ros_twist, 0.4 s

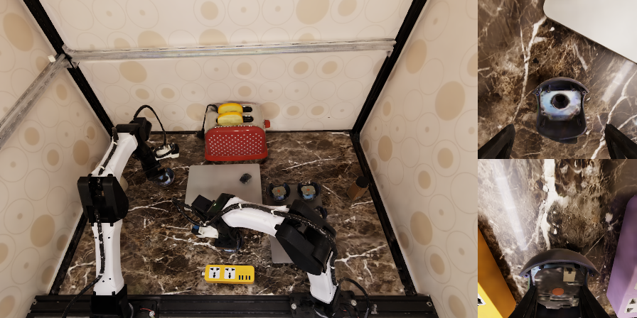R 201 -25 48, 3 -2 -100, 98 -18 3, 41. L 487 249 78, 5 -16 -99, -92 -39 1, 92. Camera -110 -72 903, 61 0 -79, -4 -100 -3

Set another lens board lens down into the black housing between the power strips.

right_twist: {linear: {x: -0.004, y: 0.003, z: 0.002}, angular: {x: 0.00, y: -0.01, z: 0.02}}
right_gripper: {position: 0.081}
left_twist: {linear: {x: 0.000, y: 0.000, z: 0.000}, angular: {x: 0.00, y: 0.00, z: 0.00}}
left_gripper: {position: 0.092}
